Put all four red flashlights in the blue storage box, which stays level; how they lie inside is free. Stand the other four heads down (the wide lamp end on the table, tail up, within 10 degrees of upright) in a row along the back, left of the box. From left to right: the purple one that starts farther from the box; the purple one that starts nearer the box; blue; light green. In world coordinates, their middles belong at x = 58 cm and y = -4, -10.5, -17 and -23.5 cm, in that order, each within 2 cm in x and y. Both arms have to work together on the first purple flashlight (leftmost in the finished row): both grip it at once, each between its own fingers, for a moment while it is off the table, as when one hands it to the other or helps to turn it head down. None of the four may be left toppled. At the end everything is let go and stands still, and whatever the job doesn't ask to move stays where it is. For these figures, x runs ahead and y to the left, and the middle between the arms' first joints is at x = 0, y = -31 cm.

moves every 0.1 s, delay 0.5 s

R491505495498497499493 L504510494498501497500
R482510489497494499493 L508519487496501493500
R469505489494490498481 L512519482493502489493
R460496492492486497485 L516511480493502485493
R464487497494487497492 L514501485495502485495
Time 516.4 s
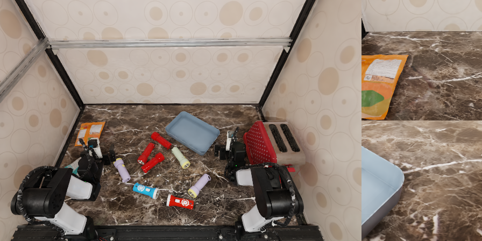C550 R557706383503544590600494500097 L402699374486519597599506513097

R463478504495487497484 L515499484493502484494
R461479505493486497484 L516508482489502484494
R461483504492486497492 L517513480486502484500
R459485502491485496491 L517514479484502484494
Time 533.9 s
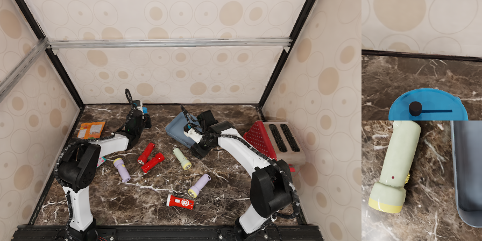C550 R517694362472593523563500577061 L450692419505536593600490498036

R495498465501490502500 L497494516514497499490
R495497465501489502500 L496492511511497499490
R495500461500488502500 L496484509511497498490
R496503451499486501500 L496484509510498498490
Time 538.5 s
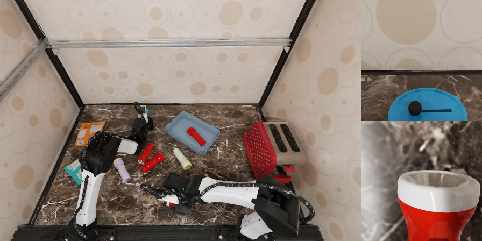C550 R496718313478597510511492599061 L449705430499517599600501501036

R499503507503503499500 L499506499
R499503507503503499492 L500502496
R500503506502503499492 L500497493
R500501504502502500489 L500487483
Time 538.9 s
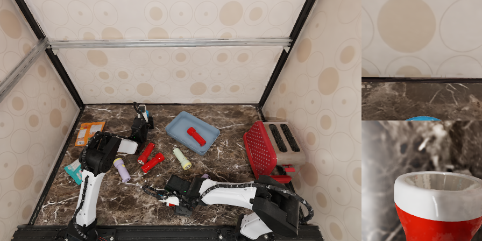C550 R496720313476596512512491599061 L449702430499513599600500501048

R499500503501501500493 L501474474499502500500
R500499501501500500471 L502458468500503500500
R500500500500500500474 L505442467502503499500
R500500500500500500486 L508445471503504498500
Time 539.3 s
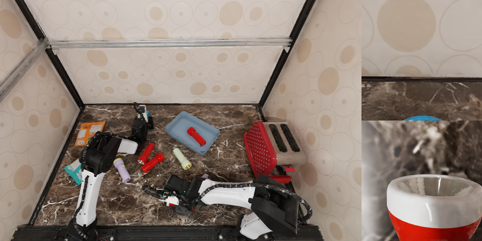C550 R496721314477596514513489599055 L449703430499514599600500501048

R500500499500500500486 L507466465498505500500
R500500499500500500486 L504489459492505502500
L502503453487506503500
R505495497 L503504452487507503500
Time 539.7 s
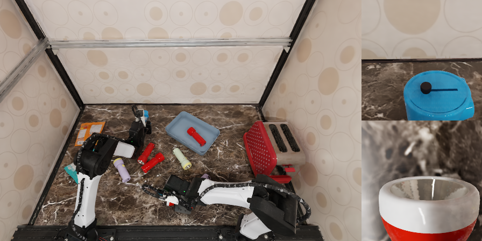C550 R496721315477596515514488598035 L446703422499520598600502500048

R510489495 L504502453487508502500
R515484493 L503503453487508501500
R513485494 L504502466490506501500
R511477497 L503505465490506501500
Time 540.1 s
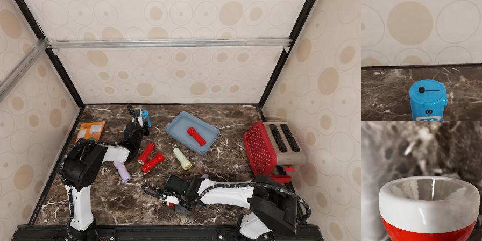C550 R496721315477596515514488598035 L447694411502522598600503497048

R511471500499501499490 L503507461489506501500
R510461502499502499490 L501509452486507502500
R503463503 L502503464490505500500
R503462509500503502490 L502503464490505500500
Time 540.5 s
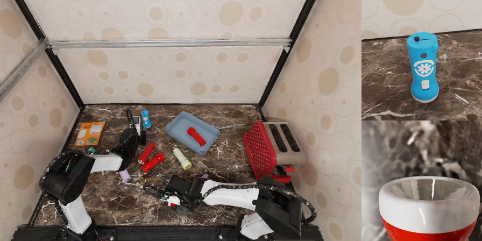C550 R498719314477596516515488598035 L446696397507534594599506491048

R507463513499505500490 L501508460488506501500
R507457518499507500490 L499512450485507503500
R504464513500505501490 L500506462489505501500
R506467515500505500490 L500506462488505502500
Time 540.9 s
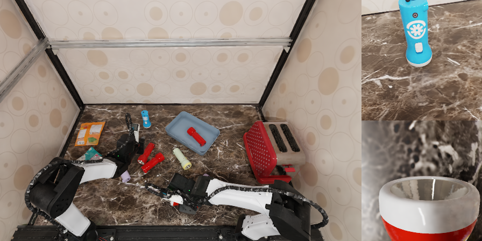C550 R500712313478596515515488598035 L446699386511544589599507485048

R510469519499507499490 L499510459486506502500
R510463526499510500490 L498512451484507503500
R508464532499511500490 L500506457485506503500
R509469532498510499490 L502503465485506503500
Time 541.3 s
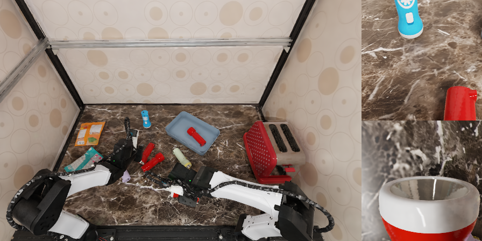C550 R500702318478596517522488597035 L445701375514553584598507479048

R511473533498511499490 L503502472485506503500
R508481520498506499490 L502497481490504502500
R508484522498506500490 L503492488495502500500
R509487527498507500490 L503492492
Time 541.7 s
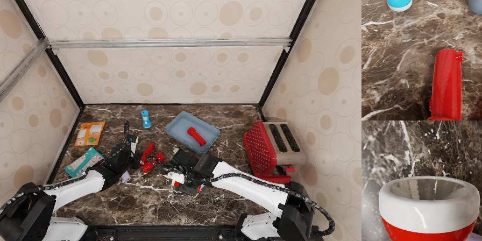C550 R502692326479596520531487594035 L445702365517562577596506473048

R510486538498510501490 L504491495
R507488530499507501490 L504489497
R506492528499506502490 L504488498
R507497530498506502490 L503489499
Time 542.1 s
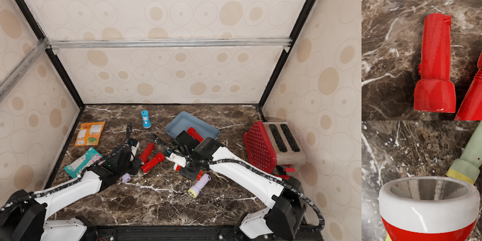C550 R504685336483596522543488590035 L445705358518572567595506468048

R508500538498507502490 L502493500
R507499530499505502490 L501498500
R506501528499504503490
R506502530500504504490
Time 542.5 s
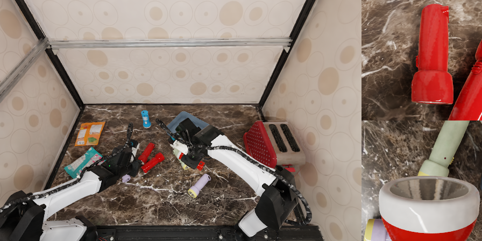C550 R508683347486597522553488584035 L445705356518573566594506468048

R507505538501505505490
R511509543501506504490
R511510543501505505490
R508508541501504505490
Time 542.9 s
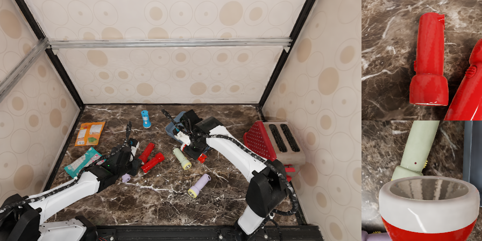C550 R512686357490597521560490579035 L446702356519572567594505468048

R509507541502504505490
R510507541502504505490
R510506539502503505490
R511505540501502506490
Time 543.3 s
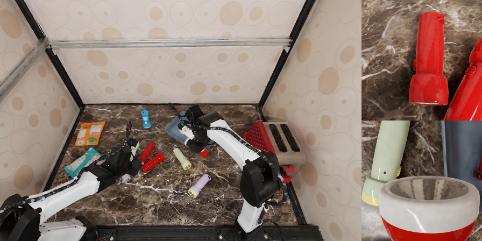C550 R516691367491598519567492574035 L446702356519572566594505468048

R512504542501502506490
R510503539501501506490
R510501538500500505490
R507498534500499505490
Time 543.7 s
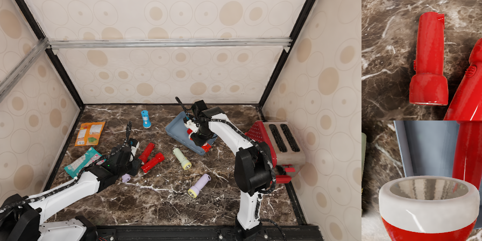C550 R521697379491598519572493569035 L446702356519572566594505468048

R505496531500499505490
R505496523498499504490
R505497516498499503490
R504499512497498503490
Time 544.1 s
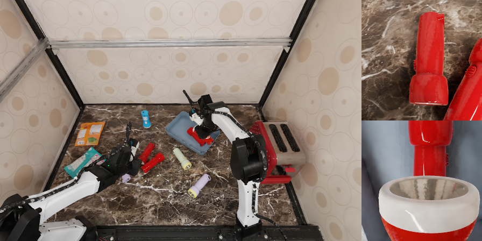C550 R526700392489597520576495565035 L446702356519572566594505468048

R503501507497498503490
R502501507497498503490
R502502506498499503490
R502501506498499503490
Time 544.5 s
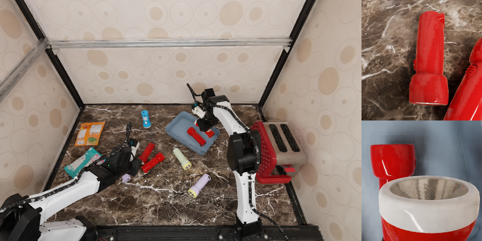C550 R528701403487597521577496563035 L446702356519572566594505468048

R502500506499499503490
R502500508499498503490
R501499505499498503490
R501499503499498503490
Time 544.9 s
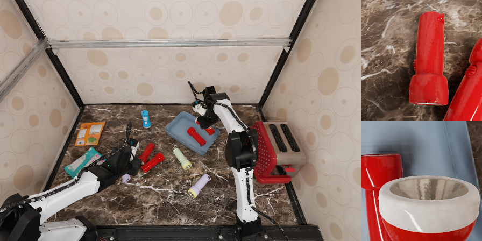C550 R529702407487597520577497563035 L446702356519572566594505468048

R500499499498498503490
R500497500499498503490
R500497500499499503490
R500497500499499503490
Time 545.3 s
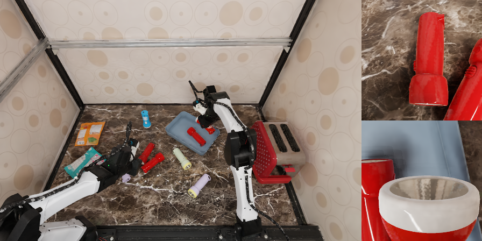C550 R530703409487597520578498563035 L446702356519572566594505468048

hold
hold
hold
hold
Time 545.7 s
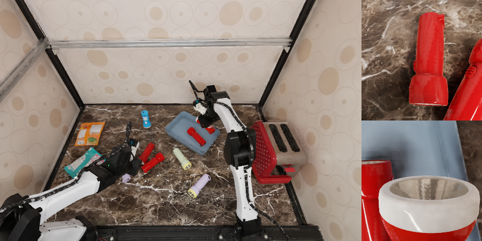C550 R530703409486597519577498563035 L446702356519572566594505468048

hold
hold
hold
R501500508503500497490 L504506501497501498500
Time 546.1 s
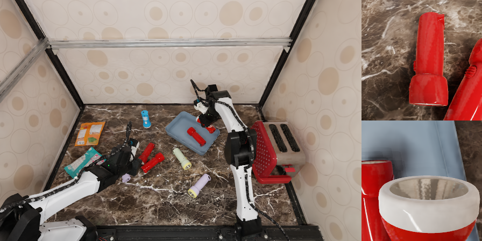C550 R530702409484597518577500564035 L446702356519572566594505468048

R503500514504500495490 L508512502495501496500
R504504516507500491490 L512500511493502494500
R505509513508501488490 L513484519493502492500
R506511509508501486490 L512472524494501491500
R502513504509501487490 L512482527493501493500
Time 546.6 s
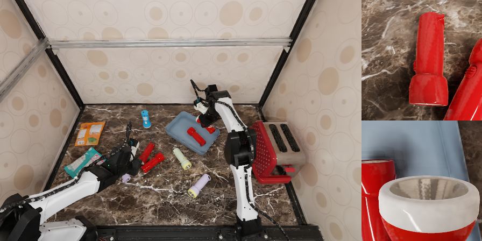C550 R530702409484597518577501564035 L446702356519572566594505467048

R499509502512501489490 L511502526490502496500
R500504501514502490490 L509515523489502498500
R500494505515502493490 L505529516491502499500
R500487510516502496490 L503536510494502499500
